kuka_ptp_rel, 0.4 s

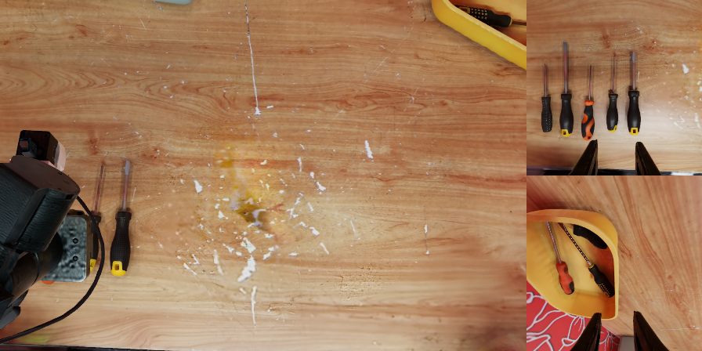R joints -11 120 107 -63 -13 109, 457 -374 132, 29 16 -94, -84 51 -17, 27. L joints -29 62 52 -64 -9 -28, 199 225 143, 30 1 -95, -1 -100 -1, 33. Camera 157 0 763, 18 0 -98, 4 -100 1

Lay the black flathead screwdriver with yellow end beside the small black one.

R: PTP_REL {A1 -0.07, A2 -0.75, A3 0.85, A4 -1.60, A5 -0.07, A6 -0.05}
R: GRIP(28.5)
L: PTP_REL {A1 0.02, A2 0.00, A3 0.00, A4 0.00, A5 0.29, A6 0.00}
L: GRIP(33.3)
